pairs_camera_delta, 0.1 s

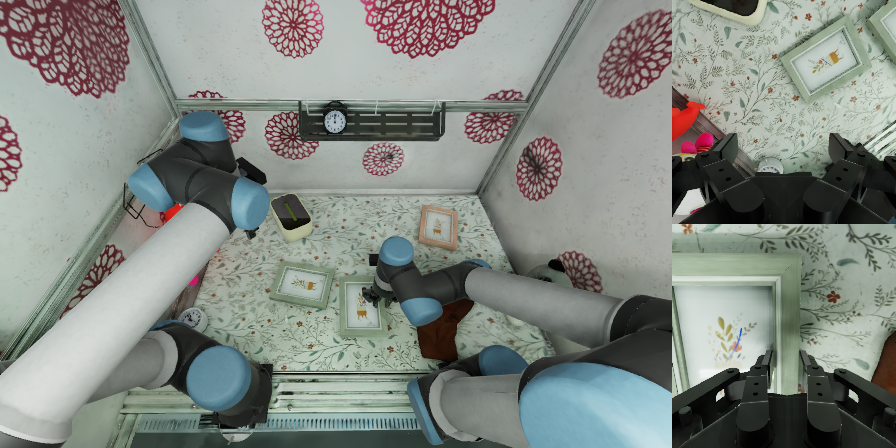R 141 244 862, 0 64 77, 100 0 0, 24. L -248 6 725, -2 64 77, 73 53 -42, 85. Camera 876, 0 -64 -77

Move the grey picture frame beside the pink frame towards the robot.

R: position x=+2 y=+14 z=-6 rotation rx=-0.1 ry=+0.1 rz=+0.0 grip=-24 | L: position x=+0 y=+0 z=+0
